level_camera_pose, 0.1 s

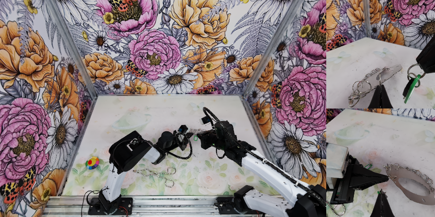R 185 717 428, -49 61 63, 85 16 50, 1. L 154 775 466, 86 12 51, 51 -2 -86, 2. Camera 886, 0 76 65, 100 0 0
R546679357451561563585516550001 L539694367586512551551498414002

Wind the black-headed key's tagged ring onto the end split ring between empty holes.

R548679360457563565586507550000 L538687367586501550550499414000
